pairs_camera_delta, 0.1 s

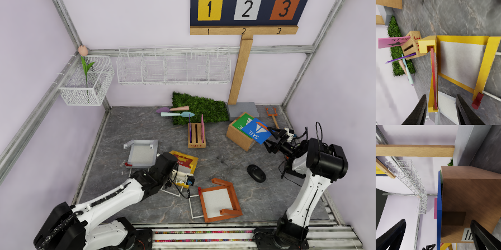R 404 50 954, -66 -58 48, 0 63 77, 91. L -64 188 829, 25 -4 97, -27 96 11, 41. Camera 877, 0 -63 -77

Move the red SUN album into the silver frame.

R: position x=+0 y=+0 z=+0 grip=-1 | L: position x=+1 y=-6 z=-2 rotation rx=+1.1 ry=+0.4 rz=-0.7 grip=+1
